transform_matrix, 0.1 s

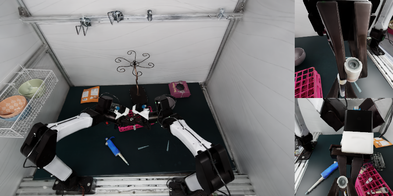R 269 -6 236, 0 95 -30, 100 0 1, 15. L 278 2 189, -12 -95 -27, -99 12 1, 11. Camera -112 -110 876, 64 5 -77, 6 -100 -1
right matrix: -0.011 1.000 -0.001 0.269 0.302 0.004 0.953 -0.006 0.953 0.010 -0.302 0.236; gripper: 0.015
left matrix: -0.028 -0.993 -0.119 0.278 -0.270 0.122 -0.955 0.002 0.962 0.006 -0.272 0.189; gripper: 0.011

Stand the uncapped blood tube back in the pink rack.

right matrix: 0.005 1.000 -0.001 0.272 0.305 -0.001 0.952 -0.007 0.952 -0.005 -0.305 0.234; gripper: 0.000
left matrix: -0.036 -0.991 -0.127 0.274 -0.261 0.132 -0.956 0.004 0.965 -0.002 -0.263 0.191; gripper: 0.000
